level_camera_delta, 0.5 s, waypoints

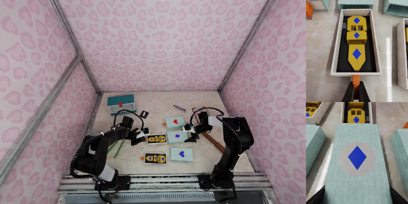R 224 868 400, -78 62 -10, -12 0 99, 80. L -67 849 362, 67 74 8, 13 -1 -99, 9. Camera 893, 0 77 64, 100 0 0

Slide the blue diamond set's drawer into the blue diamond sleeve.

R500500500500500500459 L509501503501500499491
